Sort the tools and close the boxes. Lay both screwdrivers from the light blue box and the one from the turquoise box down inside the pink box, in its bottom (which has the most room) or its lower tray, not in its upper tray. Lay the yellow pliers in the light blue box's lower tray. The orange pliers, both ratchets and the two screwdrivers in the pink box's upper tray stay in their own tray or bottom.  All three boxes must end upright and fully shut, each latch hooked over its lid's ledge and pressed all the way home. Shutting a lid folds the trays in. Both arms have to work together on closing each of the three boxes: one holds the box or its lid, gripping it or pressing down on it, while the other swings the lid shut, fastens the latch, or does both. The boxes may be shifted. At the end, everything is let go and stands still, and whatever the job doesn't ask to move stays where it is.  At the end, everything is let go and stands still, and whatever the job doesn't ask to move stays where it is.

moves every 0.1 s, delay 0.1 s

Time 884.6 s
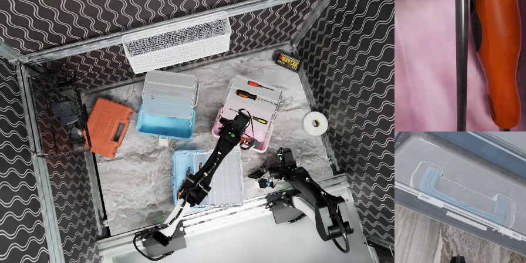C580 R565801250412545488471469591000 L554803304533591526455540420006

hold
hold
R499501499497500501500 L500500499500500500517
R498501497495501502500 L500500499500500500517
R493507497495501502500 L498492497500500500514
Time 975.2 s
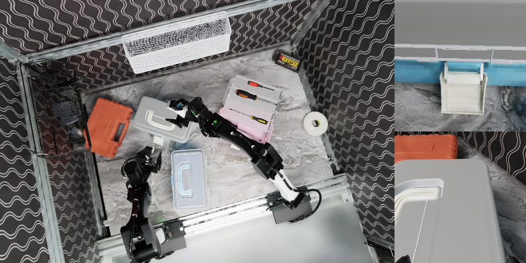C580 R472779321413543524530507595076 L455797279522556580596500473066

R501512498494500489500 L505511519500502500500
R503512502496500488500 L502506525502502501500
R503510500497498490500 L498496525505501502500
R503509499499498492500 L497493524506500503500
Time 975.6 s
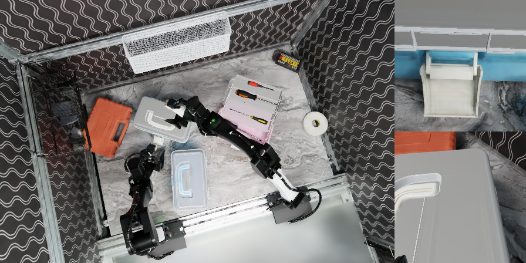C580 R472780320417551523533511594080 L457804281526559577595497470066

R503508499500497493500 L498495520505500503500
R502506500501497494500 L499497520504499502500
R501505500502497495500 L499497519503499502500
R501504500503497496500 L498495516503499502500
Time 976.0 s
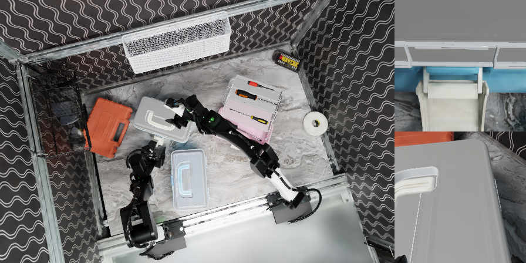C580 R473781320420556522534512593080 L458806285526558577595498469066

R501504500503497497495 L497494516504499502500
R500503500503496498495 L497496515504499502500
R500503500503496499490 L498498515503499501500
R500502500503496499490 L498497515503499501500
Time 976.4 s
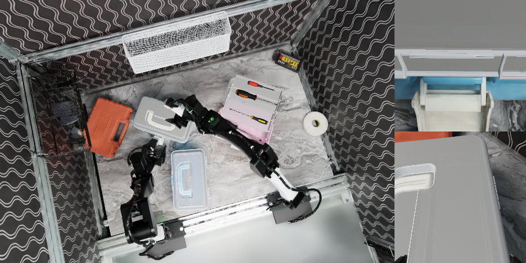C580 R473781320421557523535512593077 L459806287526558577595498469066

R500502500503496499495 L497494514503499502500
R500502500503496500495 L496492512504499502500
R500502500502497500495 L496492510503499502500
R500502500502498499505 L496493509503499502500
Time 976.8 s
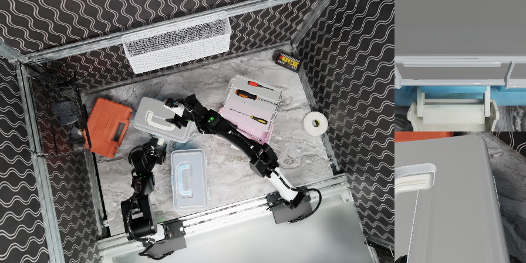C580 R473781320421557522534512593077 L459807289526557578595498469066

R500503500 L496493508503499501500
R501502501 L496493508503499501500
R501502502 L497494507
R501502502 L498496505
